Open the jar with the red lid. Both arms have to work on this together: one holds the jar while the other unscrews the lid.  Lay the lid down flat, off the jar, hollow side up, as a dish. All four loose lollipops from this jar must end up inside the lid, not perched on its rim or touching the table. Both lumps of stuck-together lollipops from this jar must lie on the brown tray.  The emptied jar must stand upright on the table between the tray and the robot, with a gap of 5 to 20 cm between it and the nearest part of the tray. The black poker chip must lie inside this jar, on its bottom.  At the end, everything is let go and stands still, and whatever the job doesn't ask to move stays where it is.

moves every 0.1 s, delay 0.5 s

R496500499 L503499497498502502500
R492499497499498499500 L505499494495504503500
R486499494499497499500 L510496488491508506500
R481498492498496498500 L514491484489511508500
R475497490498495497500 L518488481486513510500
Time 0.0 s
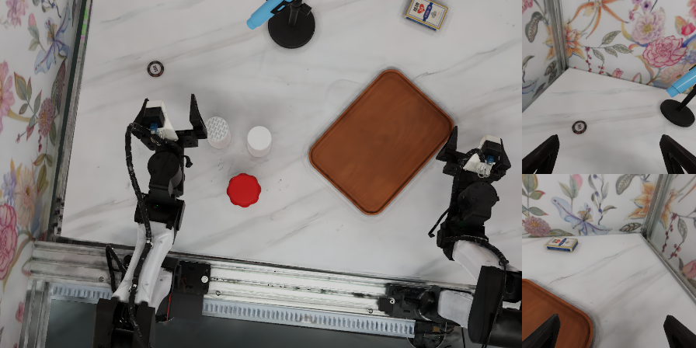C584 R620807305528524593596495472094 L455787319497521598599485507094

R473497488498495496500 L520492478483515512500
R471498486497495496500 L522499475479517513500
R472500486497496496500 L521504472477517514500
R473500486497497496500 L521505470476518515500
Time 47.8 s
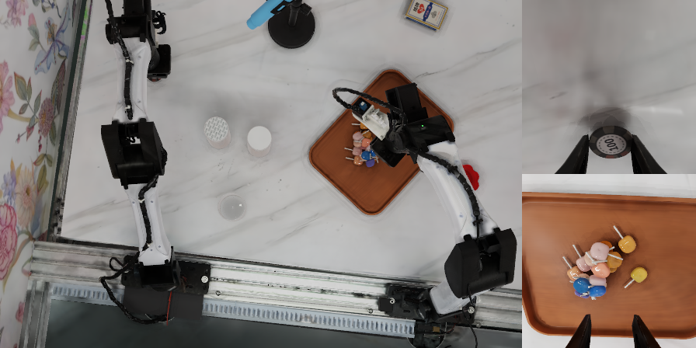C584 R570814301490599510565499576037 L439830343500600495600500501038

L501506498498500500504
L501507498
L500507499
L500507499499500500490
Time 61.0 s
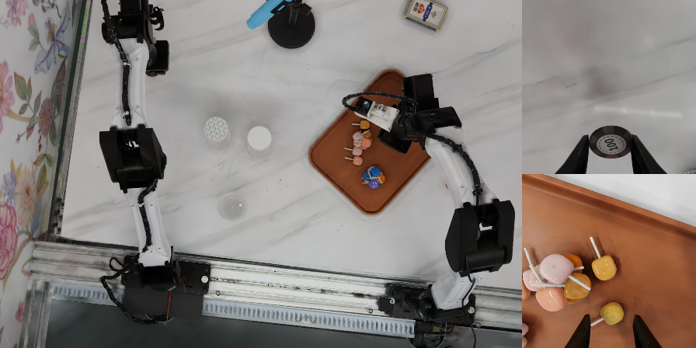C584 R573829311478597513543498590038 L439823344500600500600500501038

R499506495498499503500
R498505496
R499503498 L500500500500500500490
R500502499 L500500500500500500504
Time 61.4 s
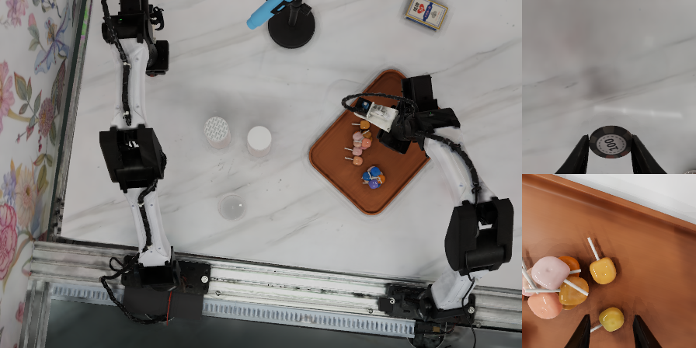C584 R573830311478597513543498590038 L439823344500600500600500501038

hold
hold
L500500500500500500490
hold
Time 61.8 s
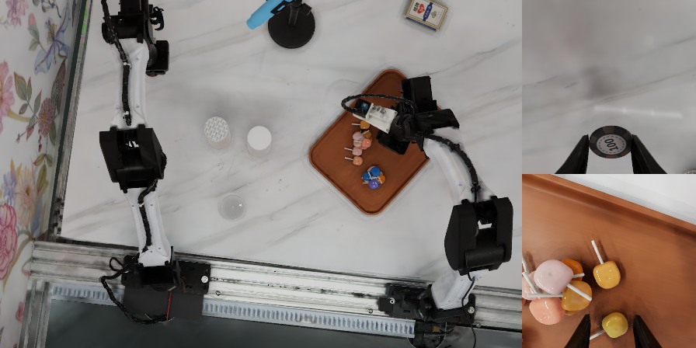C584 R572832311476596512542499591038 L439823344500600500600500501038

L500500500500500500504
hold
R501500500500500499473
R501500500500500499473 L500500500500500500490
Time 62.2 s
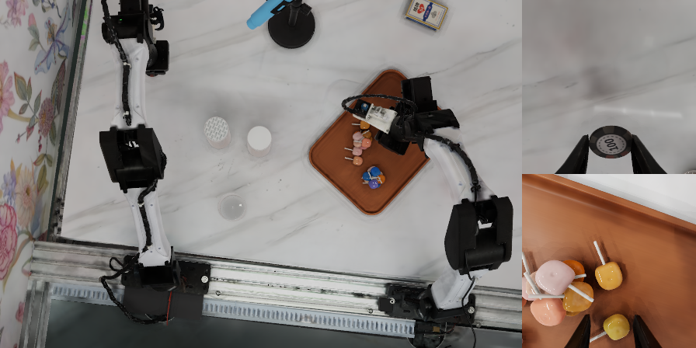C584 R572832310475596512542500591038 L439823344500600500600500501039

R501500500500500499486
R501500500500500499491 L500500500500500500504
R501500500500500499491
R501500500500500499491
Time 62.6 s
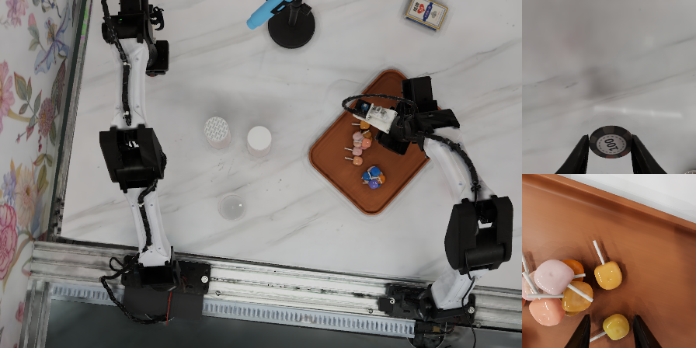C584 R572832310475596512542500591032 L439823344500600500600500501039

R501490500 L500500500500500500490
R501481499
R501465499 L500500500500500500504
R501450501
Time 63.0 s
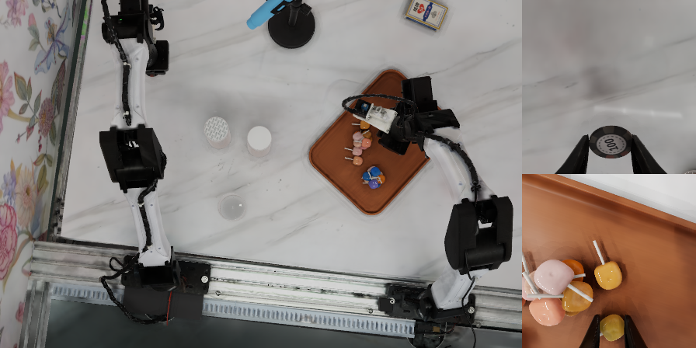C584 R572832310475596512542500591021 L439823344500600500600500501038

R505446500504500501490
R510448496504500501490 L500500500500500500490
R521462486503500502490
R529474482503500502490 L500500500500500500504
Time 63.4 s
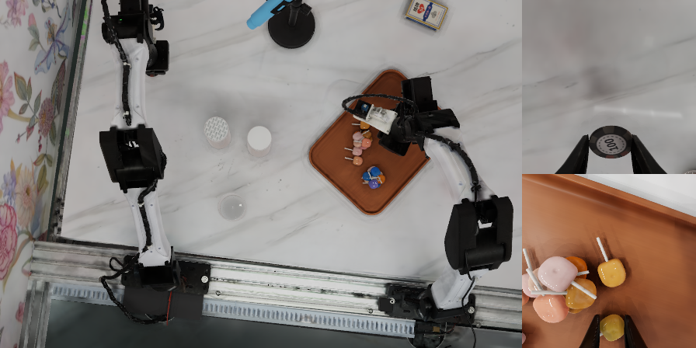C584 R573832309476597510542502591021 L439823344500600500600500501038

R534482477503499503490
R534487473503498504490
R532488474504497505490 L500500500500500500490
R531488476505497506490
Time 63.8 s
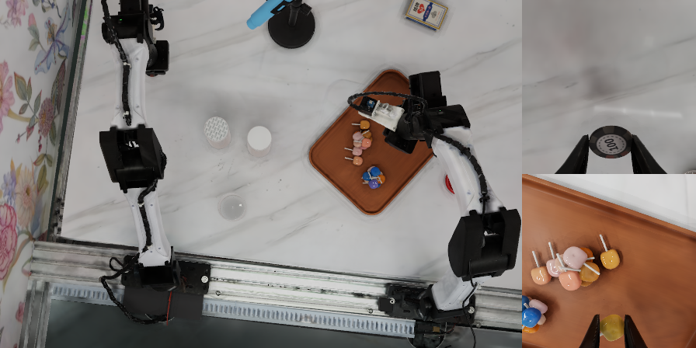C584 R575821309476596511542501591021 L439823344500600500600500501038

R531488477506497506490 L500500500500500500504
R531488478506496505490
R518489485505496504490
R518489485505495504490 L500500500500500500490
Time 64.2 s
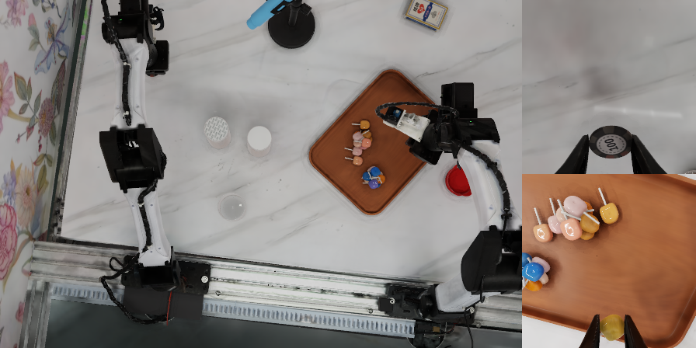C584 R587818302475596511545501589021 L439823344500600500600500501038

R518490483505496505490
R520490479504496505490 L500500500500500500504
R516489484504497504490
R510489487504496503490
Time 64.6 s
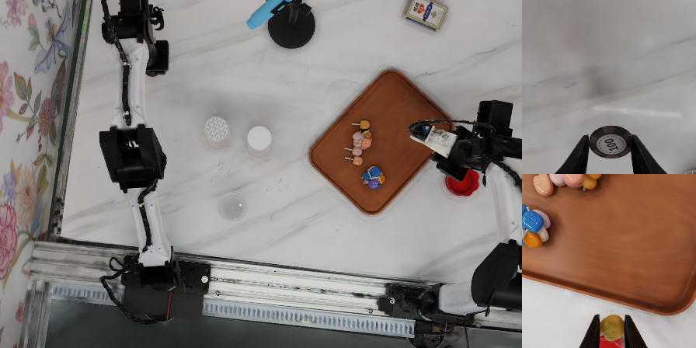C584 R600818295472595513546501589021 L439823344500600500600500501039

R506490488503496503490 L500500500500500500490
R506490487503497504490
R507490488503498503490 L500500500500500500504
R504490489503498503490
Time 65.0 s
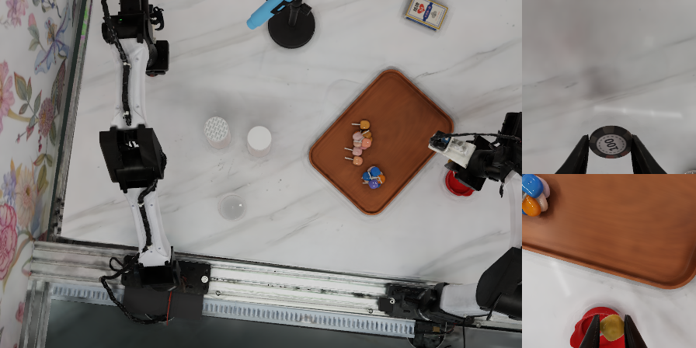C584 R609818290469594515546501589021 L439823344500600500600500501038

R498490492502498503490
R498490493502498503490 L500500500500500500490
R499490493502499503490 L500500500500500500504
R501490492502499503490
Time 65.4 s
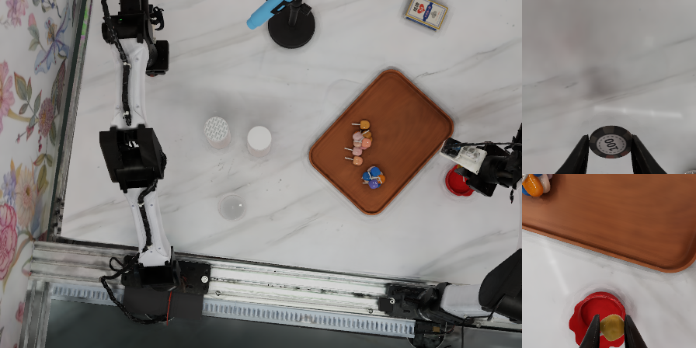C584 R614818288468593516544500590021 L439823344500600500600500501038

R502490492502500503490
R499490493502499503490 L500500500500500500490
R497490495502499502490
R494491496 L500500500500500500504
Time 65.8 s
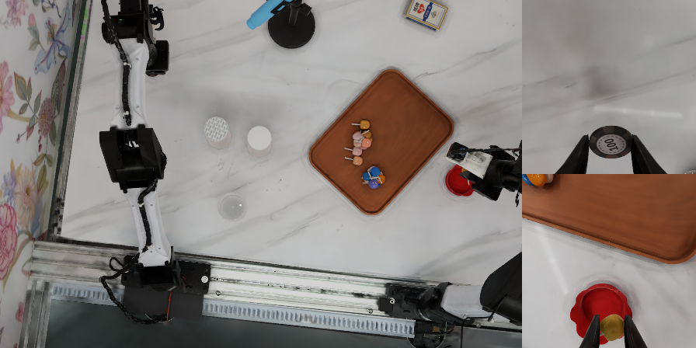C584 R616818286467593516543500590021 L439823344500600500600500501038

R494491497
R494491497
R494491497 L500500500500500500490
R494492497
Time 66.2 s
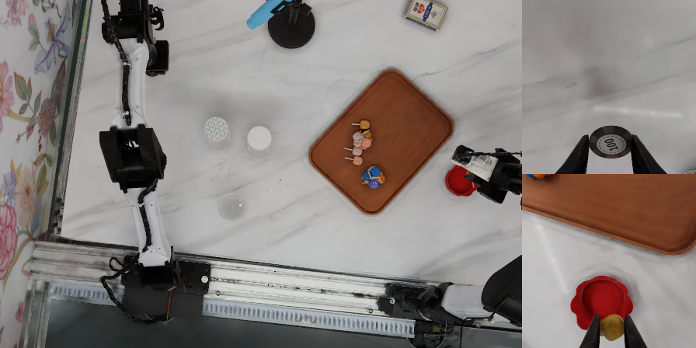C584 R618818285466593516543499590021 L439823344500600500600500501038

R496495498 L500500500500500500504
R497498499
hold
L500500500500500500490
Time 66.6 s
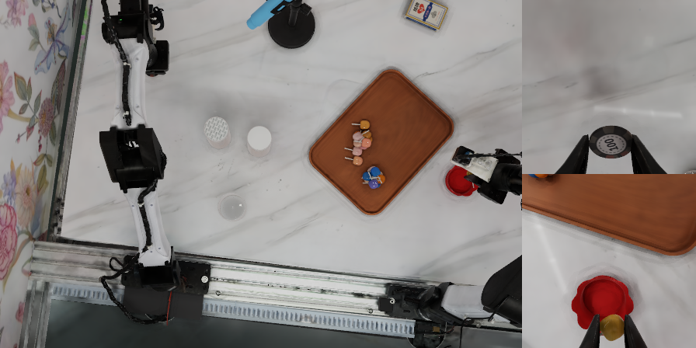C584 R618817284466593517542499591021 L439823344500600500600500501038

hold
L500500500500500500504
R500510502
R498518503
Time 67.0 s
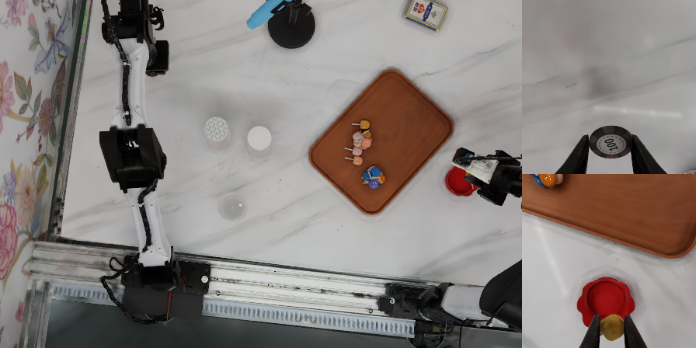C584 R617815284465592518542498591021 L439823344500600500600500501039

R498529504 L500500500500500500490
R500535507
R501534509 L500500500500500500504
R502529510
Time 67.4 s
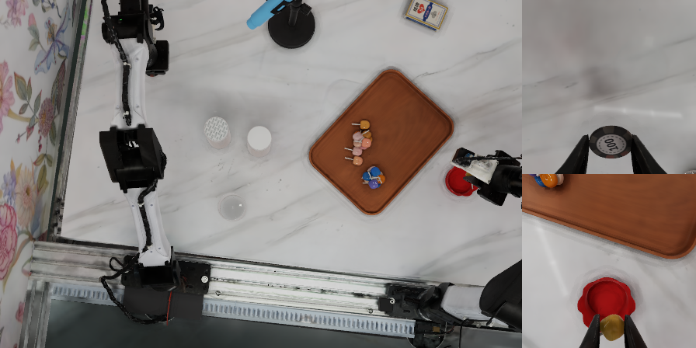C584 R617815284465592518542499591021 L439823344500600500600500501038

R503518510
R503510509 L500500500500500500490
R502506508502501500514
R501506506501501500508 L500500500500500500504
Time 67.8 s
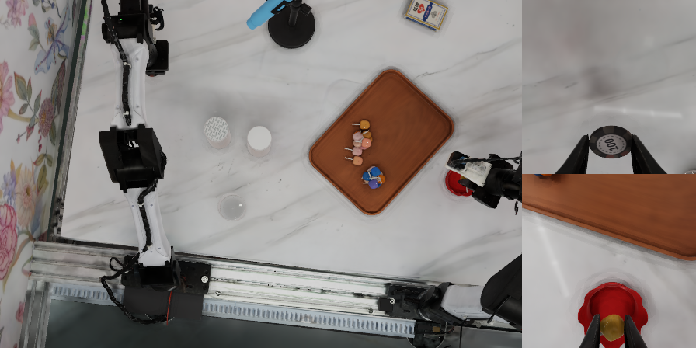C584 R616823282464592516542501591021 L439823344500600500600500501038

R500506505
R500506504
R500505502 L500500500500500500490
R499503501
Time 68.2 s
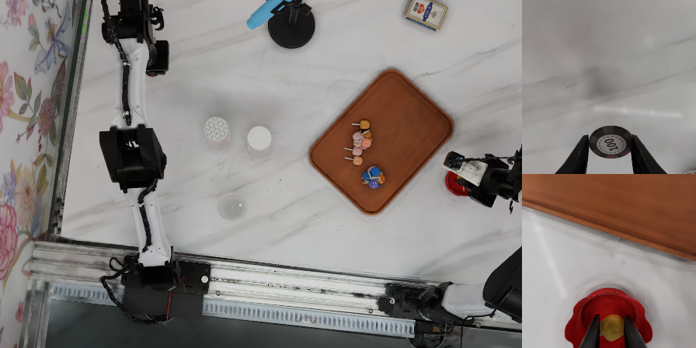C584 R616827283465592517542499591022 L439823344500600500600500501038

L500500500500500500504
R499491500
R500481500
R498468500499500500500 L500500500500500500490
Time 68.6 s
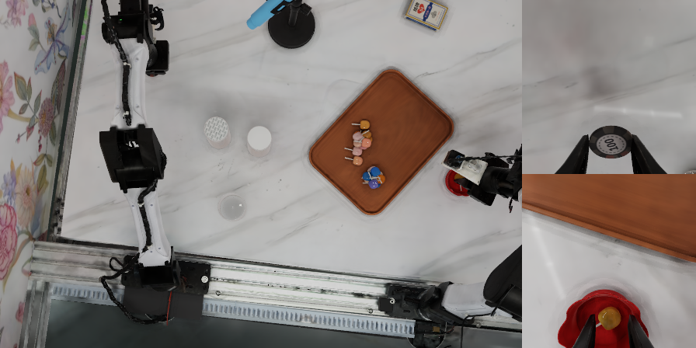C584 R616828284465592518543498590029 L439823344500600500600500501038

R496456501499500499500
R486458502498501496500 L500500500500500500504
R477466500495502494500
R468478498490504491500
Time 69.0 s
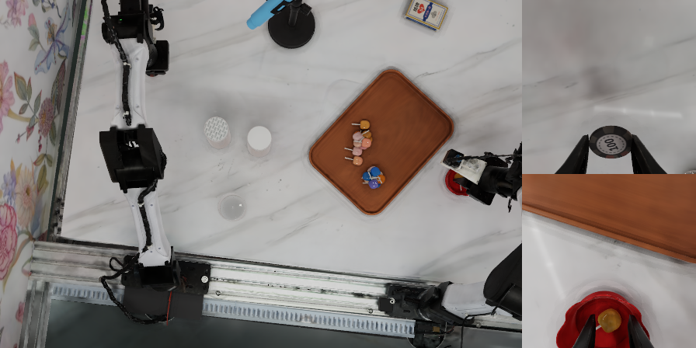C584 R616829284464592518543499590029 L439823344500600500600500501039

R466486499488506489500 L500500500500500500490
R478488500491507489500 L500500500500500500504
R480488502492509488500
R478488504492510487500
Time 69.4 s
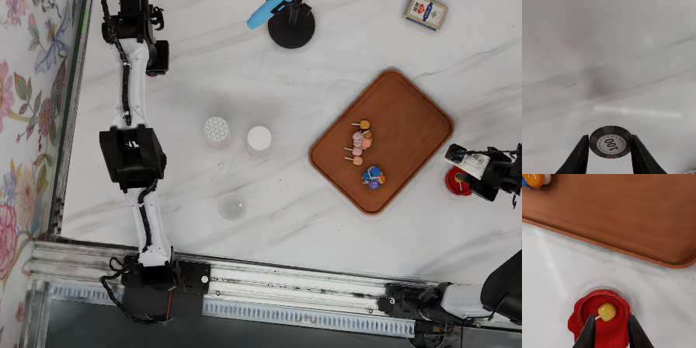C584 R613820286465592518542499591029 L439823344500600500600500501038

R483488505494509488500 L500500500500500500490
R477491505493508488500
R476495503492510487500 L500500500500500500504
R480496504493510488500
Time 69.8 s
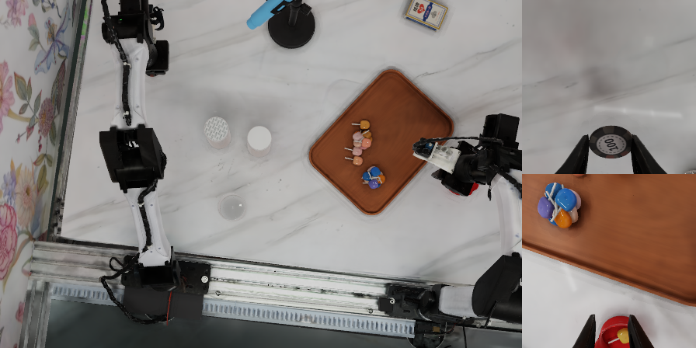C584 R599818286471595507542506591029 L439823344500600500600500501038

R475496505497510488500
R474496506500512487500
R476496507502512487500 L500500500500500500490
R472497509505513487509
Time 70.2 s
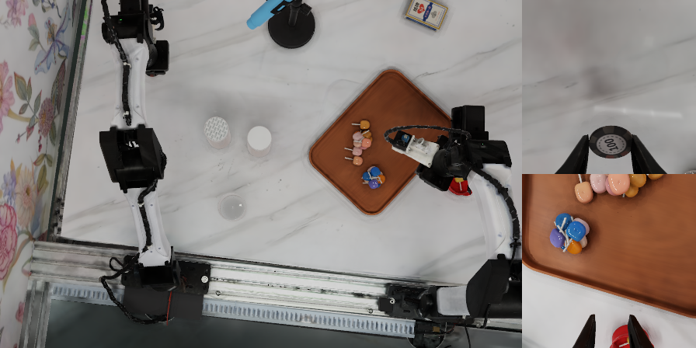C584 R589815288480598502546508588029 L439823344500600500600500501038

R472497511508514487509 L500500500500500500504
R474497514509514488505
R472499517511514489500
R471501519512514489500 L500500500500500500490
